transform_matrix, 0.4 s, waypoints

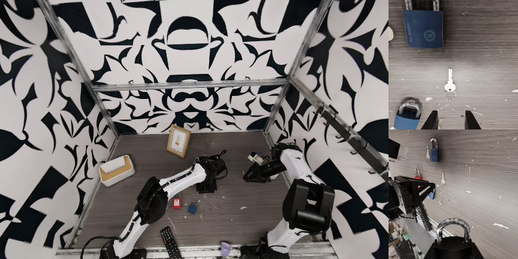R 281 -274 168, -1 69 -72, -1 -72 -69, 31. L 267 -71 63, -1 -2 -100, 2 -100 2, 29. Camera -62 -17 877, 70 0 -72, -2 -100 -2
right matrix: 1.000 -0.011 -0.006 0.281 -0.004 -0.724 0.690 -0.274 -0.012 -0.689 -0.724 0.168; gripper: 0.031
left matrix: 1.000 0.020 -0.006 0.267 0.020 -1.000 -0.016 -0.071 -0.007 0.016 -1.000 0.063; gripper: 0.029

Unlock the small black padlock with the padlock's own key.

right matrix: 1.000 -0.010 -0.004 0.280 -0.005 -0.709 0.705 -0.271 -0.010 -0.705 -0.709 0.172; gripper: 0.000
left matrix: 1.000 0.021 -0.015 0.265 0.021 -1.000 0.008 -0.067 -0.015 -0.008 -1.000 0.058
